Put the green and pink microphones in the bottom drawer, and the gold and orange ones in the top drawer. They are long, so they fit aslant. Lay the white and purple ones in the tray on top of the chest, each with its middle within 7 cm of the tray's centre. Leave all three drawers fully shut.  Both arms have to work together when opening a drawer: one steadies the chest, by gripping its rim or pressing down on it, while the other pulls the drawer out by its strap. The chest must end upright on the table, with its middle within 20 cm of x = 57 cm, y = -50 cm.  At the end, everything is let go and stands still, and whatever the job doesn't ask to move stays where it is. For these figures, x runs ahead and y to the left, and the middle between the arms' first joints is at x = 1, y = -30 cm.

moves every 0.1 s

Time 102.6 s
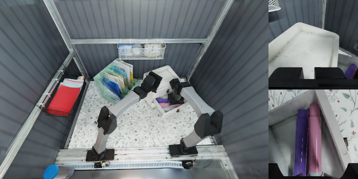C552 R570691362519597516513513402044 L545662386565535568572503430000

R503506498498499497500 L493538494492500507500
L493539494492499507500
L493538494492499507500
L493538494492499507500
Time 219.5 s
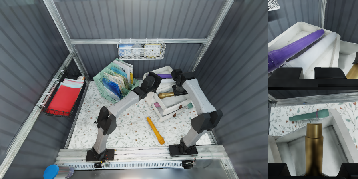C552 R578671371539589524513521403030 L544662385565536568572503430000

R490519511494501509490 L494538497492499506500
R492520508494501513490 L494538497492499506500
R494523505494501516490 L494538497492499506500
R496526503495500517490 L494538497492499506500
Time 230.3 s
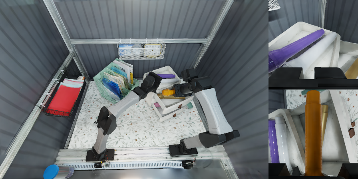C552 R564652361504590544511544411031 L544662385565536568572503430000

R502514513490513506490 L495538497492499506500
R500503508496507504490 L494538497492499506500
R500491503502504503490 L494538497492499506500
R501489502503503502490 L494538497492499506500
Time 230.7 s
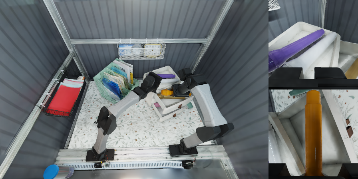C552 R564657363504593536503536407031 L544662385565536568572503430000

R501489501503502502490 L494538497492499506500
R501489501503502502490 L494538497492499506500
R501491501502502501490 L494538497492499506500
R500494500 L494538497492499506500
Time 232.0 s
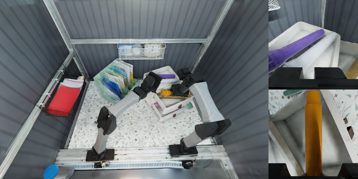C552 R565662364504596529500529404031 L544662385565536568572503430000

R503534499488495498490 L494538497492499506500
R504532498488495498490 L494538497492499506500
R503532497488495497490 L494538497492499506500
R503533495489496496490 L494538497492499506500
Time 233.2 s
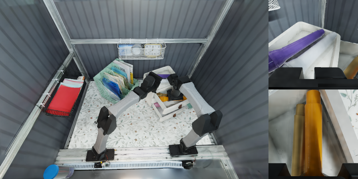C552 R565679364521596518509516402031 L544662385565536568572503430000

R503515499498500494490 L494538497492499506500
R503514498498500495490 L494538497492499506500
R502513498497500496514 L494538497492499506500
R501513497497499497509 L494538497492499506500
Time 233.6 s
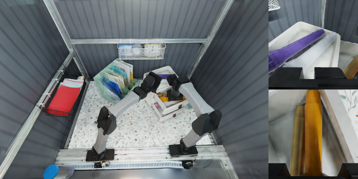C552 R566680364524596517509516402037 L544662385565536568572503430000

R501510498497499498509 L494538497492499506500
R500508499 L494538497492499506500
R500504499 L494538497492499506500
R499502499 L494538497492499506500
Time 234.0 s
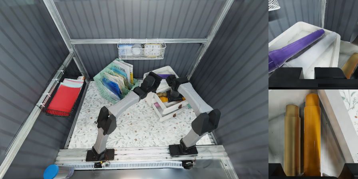C552 R566682363525596516509514401039 L544662385565536568572503430000

L494538497492499506500
L494538497492499506500
L494538497492499506500
L494538497492499506500
L494538497492499506500
L494538497492499506500
L494538497492499506500
L494538497492499506500
L494538497492499506500
R500493500501500500500 L494538497492499506500
R500487500 L494538497492499506500
R500472500507500500500 L494538497492499506500
R499458503514500501500 L494538497492499506500
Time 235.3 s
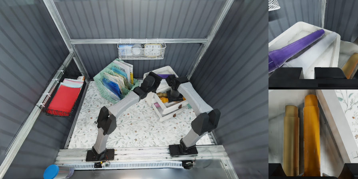C552 R566681363526595515510513401039 L544662385565536568572503430000

R500439502522499502500 L494538497492499506500
R503422498527498502500 L494538497492499506500
R511429492526484500507 L494538497492499506500
R518448485521471496507 L494538497492499506500
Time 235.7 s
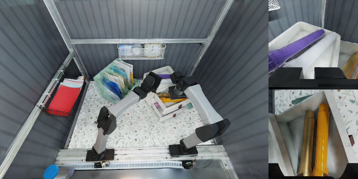C552 R565662363521589540518536409044 L544662385565536568572503430000

R523475479512460491500 L494538497492499506500
R525498473504455486500 L494538497492499506500
R523507470501451484500 L494538497492499506500
R522508467501448484500 L494538497492499506500
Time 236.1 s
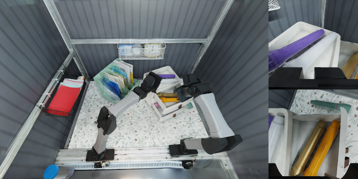C552 R574661358512585552555538426046 L544662385565536568572503430000

R527507460503447483500 L494538497492499506500
R530506456505447483500 L494538497492499506500
R525509460508447481500 L494538497492499506500
R518511467511446480500 L494538497492499506500
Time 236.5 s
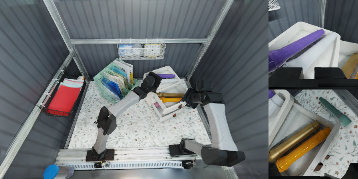C552 R584665345500583556588527460046 L544662385565536568572503430000

R510514476513447480500 L494538497492499506500
R506515481515448480500 L494538497492499506500
R503516486517449481500 L494538497492499506500
R502517488518450481500 L494538497492499506500
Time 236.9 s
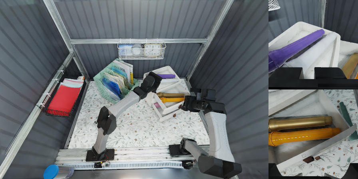C552 R586672339485577562599512510046 L544662385565536568572503430000

R498526495516458485500 L495538497492499506500
R495534502514466488500 L494538497492499506500
R490525513509478492500 L494538497492499506500
R487512520506488496500 L494538497492499506500
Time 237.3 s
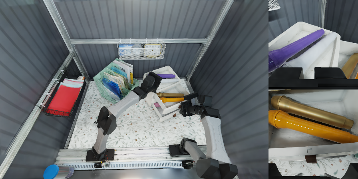C552 R585682340473572564591498541046 L544662385565536568572503430000

R486499526504494498500 L494538497492499506500
R488500524 L494538497492499506500
R487498531504502502500 L494538497492499506500
R485492540511504504500 L494538497492499506500
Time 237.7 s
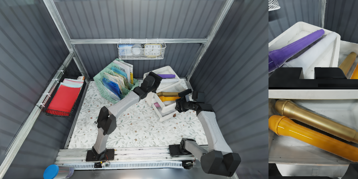C552 R579684351469569565588495547046 L544662385565536568572503430000

R481491545514504506500 L494538497492499506500
R479496542512504508500 L494538497492499506500
R479501541510504509500 L494538497492499506500
R478502542510503510500 L495538497492499506500
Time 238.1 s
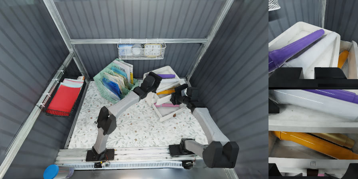C552 R572681368465553577589492545046 L544662385565536568572503430000

R482502535508503508500 L495538497492499506500
R485502528505503506500 L495538497492499506500
R490503519501503504500 L495538497492499506500
R492503515499503503500 L495538497492499506500
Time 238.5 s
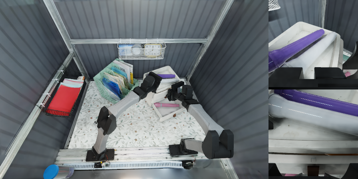C552 R566683378463547580589494544046 L544662385565536568572503430000

R494499514499502502500 L495538497492499506500
R494491518502502502500 L495538497492499506500
R496485516504502501500 L495538497492499506500
R498482512505502501500 L495538497492499506500
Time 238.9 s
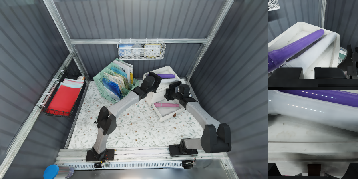C552 R565687380464550579590496544046 L544662385565536568572503430000

R500482509504502501500 L495538497492499506500
R500482508504502502500 L495538497492499506500
R500481508504502502500 L495538497492499506500
R500482508505501501500 L495538497492499506500
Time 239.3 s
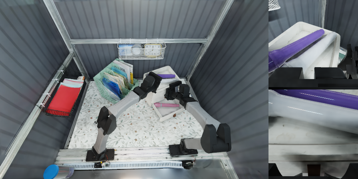C552 R565685381464549579590496543046 L544662385564536568572503430000

R500484507504501501500 L495538497492499506500
R500489504 L495538497492499506500
R500489504503501501500 L495538497492499506500
R499490504503500501500 L495538497492499506500
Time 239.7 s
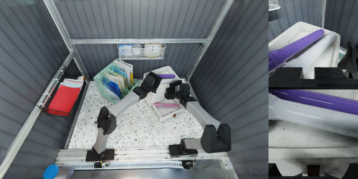C552 R565685381464549580590496543046 L544662385564536568572503430000

R499491504 L495538497492499506500
R499491504 L495538497492499506500
R509486492501501501507 L495538497492499506500
R518481481499502501507 L495538497492499506500
R537491482491506503505 L495538497492499506500
R554510487481509504500 L495538497492499506500
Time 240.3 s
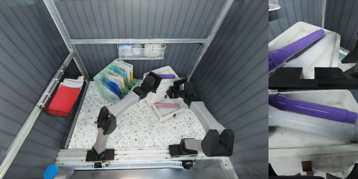C552 R572677379468551580593499537054 L544662385564536568572503430000

R562531494473511505500 L495538497492499506500
R560544497469510505500 L495538497492499506500
R557547498469508504500 L495538497492499506500
R557544499470506502500 L495538497492499506500
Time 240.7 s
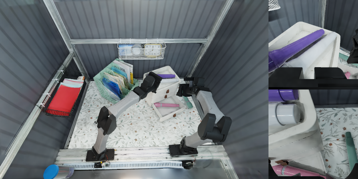C552 R594687381477573564597514519054 L544662385564536568572503430000

R557542501472503499500 L495538497492499506500
R558544501472500497500 L495538497492499506500
R557547507472496487500 L495538497492499506500
R556549512472492478500 L495538497492499506500
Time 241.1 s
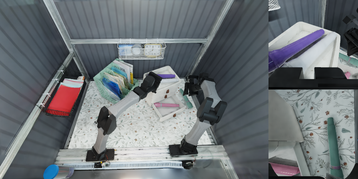C552 R613697386483590541598514511054 L544662385564536568572503430000

R544554508478491478500 L495538497492499506500
R530559500483492482500 L495538497492499506500
R514545490487494489500 L495538497492499506500
R507530486490495495500 L495538497492499506500
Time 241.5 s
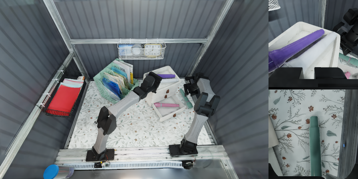C552 R622709391497595531599498515054 L544662385564536568572503430000

R501520483491496498500 L495538497492499506500
R499519483491497500500 L495538497492499506500
R498519483491497501500 L495538497492499506500
R497519483492497501500 L495538497492499506500
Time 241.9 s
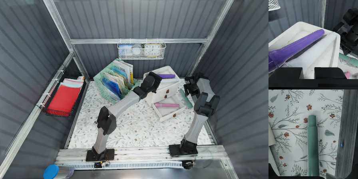C552 R623710390499595530599496516054 L544662385564536568572503430000

R496519484492497502500 L495538497492499506500
R496516486493498502500 L495538497492499506500
R498509492496499501500 L495538497492499506500
R499504496 L495538497492499506500
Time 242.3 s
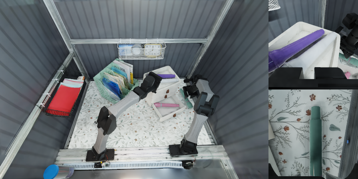C552 R623714387497597524598498519054 L544662385564536568572503430000

R499501498 L495538497492499506500
L495538497492499506500
L495538497492499506500
L495538497492499506500
R504507498 L495538497492499506500
R507513497 L495538497492499506500
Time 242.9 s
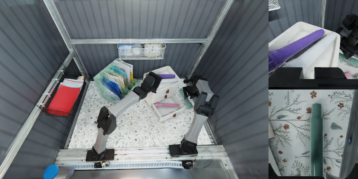C552 R622715386497597523598499519054 L544662385564536568572503430000

R507519498 L495538497492499506500
R506521500 L495538497492499506500
R505520500 L495538497492499506500
R505519499 L495538497492499506500
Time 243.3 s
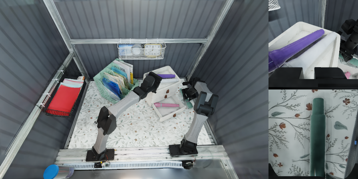C552 R622722385497597523598498520054 L544662385564536568572503430000

R505512500 L495538497492499506500
R505506501 L495538497492499506500
R505502502 L495538497492499506500
R506500503 L495538497492499506500
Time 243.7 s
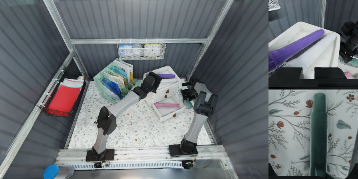C552 R622724385497597522598499520054 L544662385564536568572503430000

R506500502 L495538497492499506500
R505501502 L495538497492499506500
R505500502 L495538497492499506500
R503501500 L495538497492499506500
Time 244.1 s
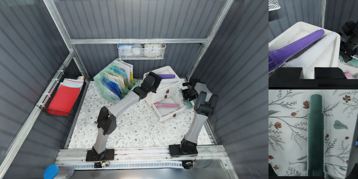C552 R623724385497597523598498519054 L544662385564536568572503430000

R501500501 L495538497492499506500
L495538497492499506500
L495538497492499506500
L495538497492499506500
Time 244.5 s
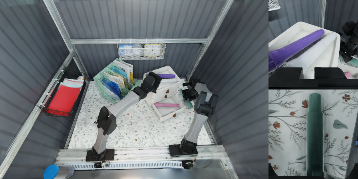C552 R624724385497597523598498519054 L544662385564536568572503430000

L495538497492499506500
L495538497492499506500
R500499501500500500460 L495538497492499506500
R500499501500500500460 L495538497492499506500
R500499501500500500460 L495538497492499506500
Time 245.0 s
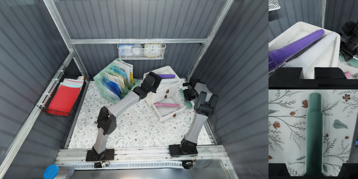C552 R624724385497597523598498519031 L544662385564536568572503430000

R500499501500500500469 L495538497492499506500
R500499501500500500469 L495538497492499506500
R500499501500500500469 L495538497492499506500
R500482501 L495538497492499506500
R500465501 L495538497492499506500
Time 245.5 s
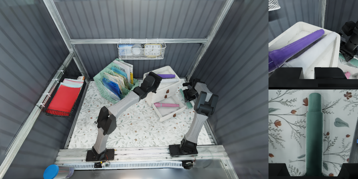C552 R623723384496598520598500519031 L544662385564536568572503430000

R495445503503508502490 L495538497492499506500
R490433506506516504490 L495538497492499506500
R481435503507529507490 L495538497492499506500
R473439503508538510490 L495538497492499506500
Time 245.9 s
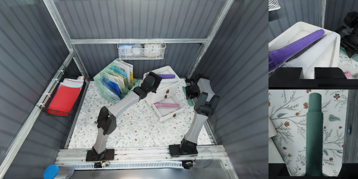C552 R621709383495598518600504503031 L544662385564536568572503430000

R462445497508545512490 L495538497492499506500
R453448494509548513490 L495538497492499506500
R439457486508549513490 L495538497492499506500
R428468481506549514490 L495538497492499506500
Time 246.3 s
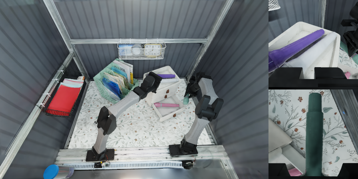C552 R609698380496597526590514460031 L544662385564536568572503430000

R424475477504550514490 L495538497492499506500
R427477475502551514490 L495538497492499506500
R433473474501553513490 L495538497492499506500
R438470474500554511490 L495538497492499506500
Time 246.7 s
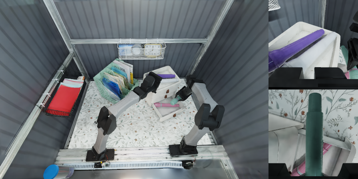C552 R585692372497596526562522424031 L544662385564536568572503430000

R441469474500555510490 L495538497492499506500
R443472473499555510490 L495538497492499506500
R459495481500546508490 L495538497492499506500
R475518488501537507490 L495538497492499506500
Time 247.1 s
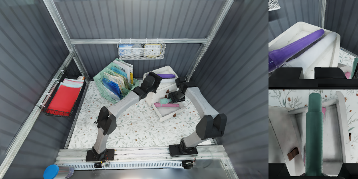C552 R567688364500597524522523405031 L544662385564536568572503430000

R492520493500526504490 L495538497492499506500
R499510493500516502490 L495538497492499506500
R500496498503509501490 L495538497492499506500
R500495497503505500490 L495538497492499506500
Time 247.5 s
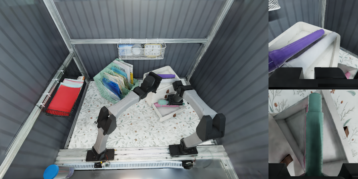C552 R566693363503598521506521402031 L544662385564536568572503430000

R499495496503503500490 L495538497492499506500
R499495496503501500490 L495538497492499506500
R499495497503501500490 L495538497492499506500
R500496498 L495538497492499506500
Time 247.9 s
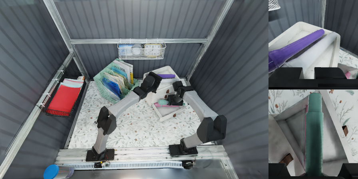C552 R566692363503597523504523403031 L544662385564536568572503430000

R500499499 L495538497492499506500
R500500499 L495538497492499506500
L495538497492499506500
L495538497492499506500
L495538497492499506500
R499509501 L495538497492499506500
